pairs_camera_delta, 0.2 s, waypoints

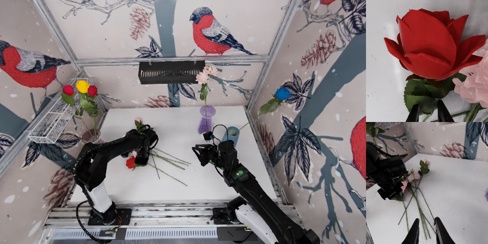R 63 127 730, -68 -27 68, 73 -33 60, 23. L -236 239 891, -16 66 74, 6 -74 67, 24. Camera 871, -2 -64 -77

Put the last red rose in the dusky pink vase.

R: position x=+0 y=+0 z=+0 rotation rx=-0.3 ry=+0.3 rz=+0.0 grip=+1 | L: position x=+0 y=+5 z=+11 rotation rx=+0.4 ry=+0.7 rz=+0.7 grip=-1
